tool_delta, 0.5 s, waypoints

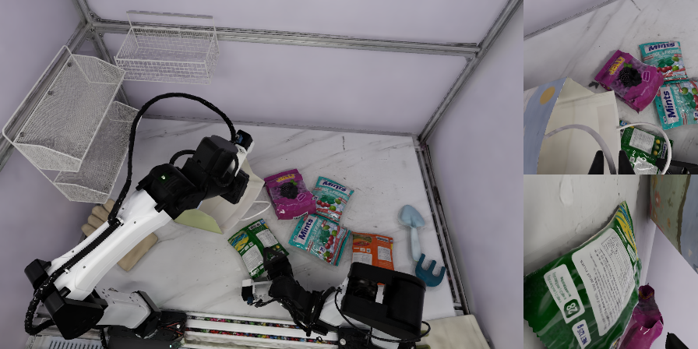R 35 898 295, -41 39 83, -20 -92 33, 60. L -41 636 407, 40 72 57, 82 0 -57, 8. Camera 942, 1 84 55, 100 -2 0

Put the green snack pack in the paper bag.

R502503501499501500490 L500500500500500500496
